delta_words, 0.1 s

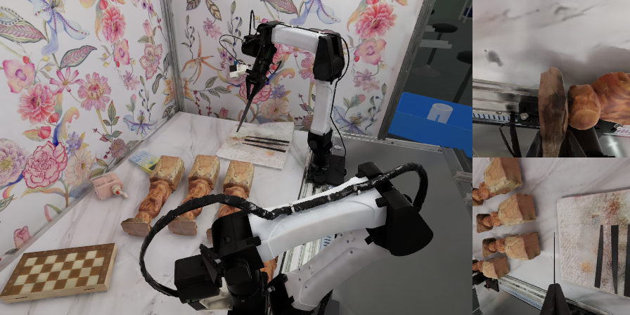R 45 434 974, -36 87 -35, 36 47 80, 2. L 29 581 245, 17 98 -5, 15 2 99, 23. Camera 675, -1 59 80, 100 1 0

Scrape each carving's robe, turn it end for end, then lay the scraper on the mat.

R right 4 down 4 near 1 tipnear 1 tipright 2 close 2 L left 46 up 6 near 28 tipnear 1 cw 6 tipleft 8 close 23
